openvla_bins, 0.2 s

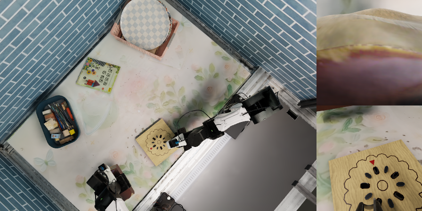R 56 183 1192, -80 35 49, -34 -93 12, 11. L -186 365 1156, 1 11 99, 84 -55 5, 74. Camera 1283, 0 -9 -100

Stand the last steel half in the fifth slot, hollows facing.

127 131 137 131 134 126 24 128 128 128 128 128 128 92
